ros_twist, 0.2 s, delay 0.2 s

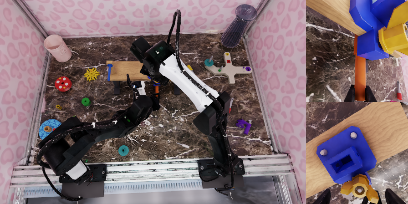R 390 -38 167, 28 -9 -95, -51 -85 -7, 75. L 326 -33 87, 71 -51 -49, -3 -71 70, 13. Camera 5 -2 879, 34 -1 -94, -4 -100 0

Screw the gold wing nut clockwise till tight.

right_twist: {linear: {x: 0.000, y: -0.003, z: 0.003}, angular: {x: -0.06, y: 0.01, z: 0.70}}
right_gripper: {position: 0.075}
left_twist: {linear: {x: 0.000, y: 0.000, z: 0.000}, angular: {x: 0.00, y: 0.00, z: 0.00}}
left_gripper: {position: 0.000}
